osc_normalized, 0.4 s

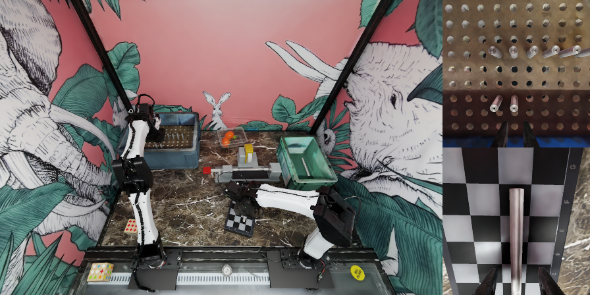R 178 -70 60, 14 -4 -99, -27 -96 0, 43. L 517 374 170, 37 1 -93, 2 -100 -1, 17. Camera -120 43 879, 64 0 -77, 0 -100 0

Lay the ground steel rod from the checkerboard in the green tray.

[0.000, -0.003, -0.001, 0.000, 0.000, 0.000, 0.07, -0.002, 0.000, -0.002, -0.001, 0.004, 0.000, 0.62]
